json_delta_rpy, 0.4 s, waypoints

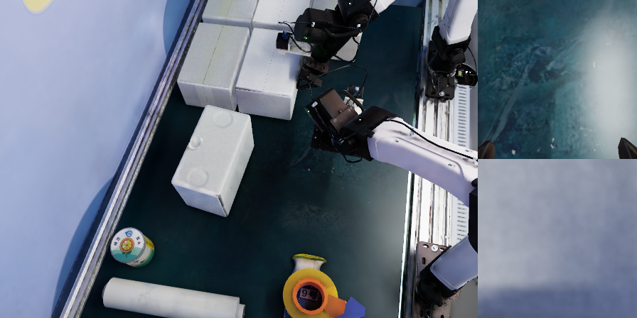R 372 -184 80, 41 -1 -91, 0 -100 1, 96. L 242 26 116, -1 -51 -86, -100 1 1, 96. Camera 304 477 896, 19 -40 -90, -96 -25 -10

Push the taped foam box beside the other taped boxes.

{"right": {"position": {"x": 3.0, "y": 1.7, "z": 4.6}, "rotation": {"roll": 0.6, "pitch": -1.4, "yaw": -0.5}, "grip": 1.00}, "left": {"position": {"x": 0.6, "y": -0.3, "z": -0.2}, "rotation": {"roll": 0.2, "pitch": -0.1, "yaw": 0.7}}}
